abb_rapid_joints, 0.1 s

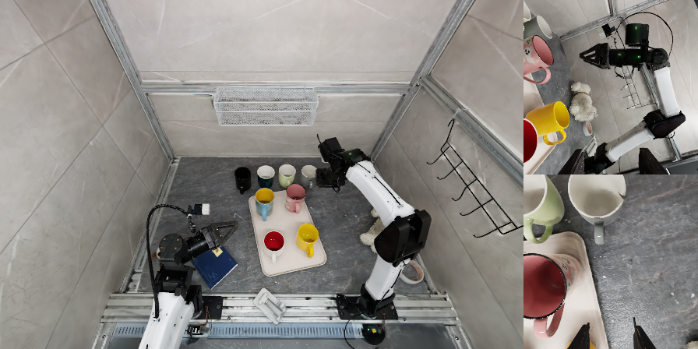R joints 20 106 105 -69 9 18, 406 -188 209, 37 -2 -93, -1 -100 1, 34. L joints -3 24 17 11 57 -73, 183 154 274, 49 -87 5, -32 -12 94, 43. Camera -116 68 891, 64 0 -77, 0 -100 0
T_ROB_R: MoveAbsJ [19.6,106.2,105.5,-69.1,9.0,18.4], vmax, fine, tool0;
T_ROB_R: g_MoveTo 33.8;
T_ROB_L: MoveAbsJ [-2.7,23.6,16.6,11.3,57.2,-73.4], vmax, fine, tool0;
T_ROB_L: g_MoveTo 42.8;

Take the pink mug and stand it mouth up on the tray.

T_ROB_R: MoveAbsJ [19.5,105.7,104.7,-68.6,9.0,17.9], vmax, fine, tool0;
T_ROB_L: g_MoveTo 42.3;
